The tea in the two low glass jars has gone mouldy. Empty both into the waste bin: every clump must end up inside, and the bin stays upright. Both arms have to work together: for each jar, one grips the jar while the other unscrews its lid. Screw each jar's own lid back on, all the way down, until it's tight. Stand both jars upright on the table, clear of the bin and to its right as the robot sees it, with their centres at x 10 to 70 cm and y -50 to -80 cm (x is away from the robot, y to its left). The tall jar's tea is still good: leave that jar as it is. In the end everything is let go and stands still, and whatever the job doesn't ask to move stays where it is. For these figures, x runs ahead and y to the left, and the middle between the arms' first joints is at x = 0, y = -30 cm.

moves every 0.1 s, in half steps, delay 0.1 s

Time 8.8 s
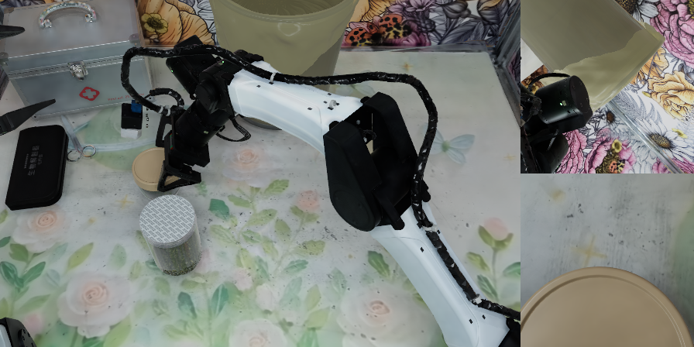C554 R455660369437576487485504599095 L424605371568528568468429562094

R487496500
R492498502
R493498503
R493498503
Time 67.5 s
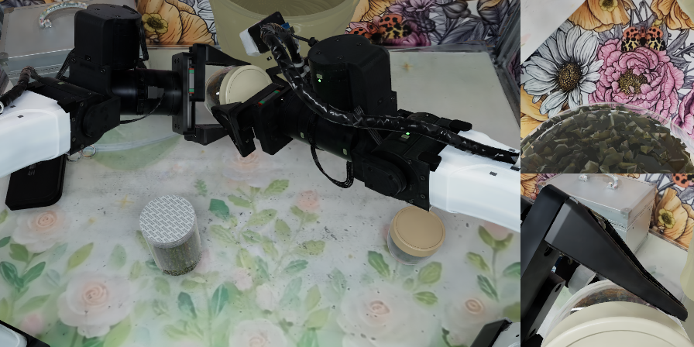C554 R493607360434533567571500570094 L495613364592528526502429570079

R509506491469500470500
R512512488464500466500
R513532485469500470500
R513544485476500476500
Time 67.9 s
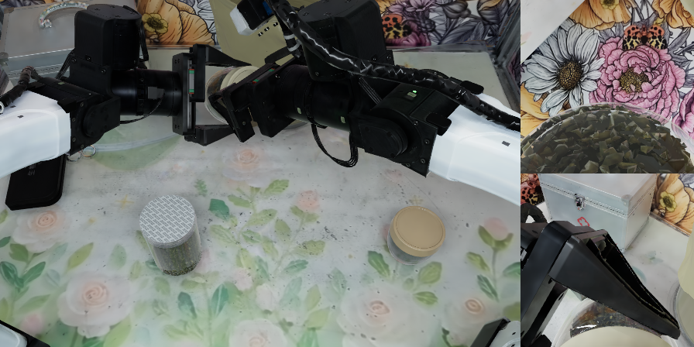C554 R492602360437545564571500570094 L495613364593528525503429570079

R513548485482500484500
R509532491489500490500
R505518496493500494500
R501512497
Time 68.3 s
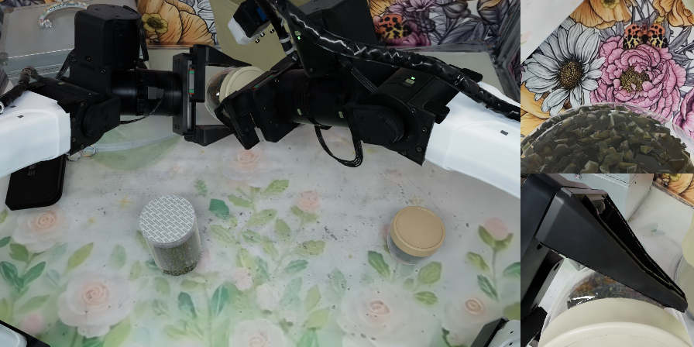C554 R494606359441554560571500570094 L495612364593528525503429570079

R499508498
hold
hold
R501494502
